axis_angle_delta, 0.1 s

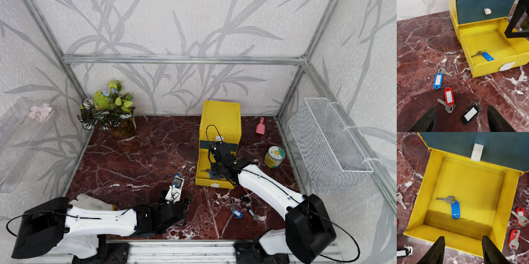R 304 -158 127, 49 7 -87, 15 -99 0, 48. L 200 13 122, 80 -30 -52, -35 -94 -1, 64. Camera -108 -49 898, 63 -1 -78, 0 -100 1

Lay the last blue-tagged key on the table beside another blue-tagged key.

right position: 1.7 1.6 -3.4; rotation: -0.21 0.94 0.25 11.5; gripper: 4.9
left position: 0.0 0.0 0.0; rotation: 0.21 -0.68 0.71 0.1
